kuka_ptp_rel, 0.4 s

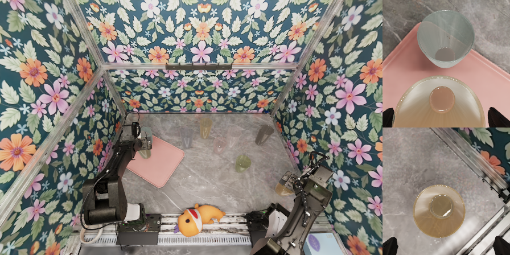R joints -44 35 40 -64 -3 -1, 122 -418 159, 37 -34 -87, -68 -73 0, 93. L joints 7 80 53 -23 2 -1, 373 344 147, 62 6 -78, 10 -99 1, 93. Camera -119 63 888, 63 0 -78, -1 -100 0

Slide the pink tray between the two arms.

L: PTP_REL {A1 -3.54, A2 -6.50, A3 3.27, A4 -12.37, A5 -0.69, A6 0.99}
L: GRIP(93.0)
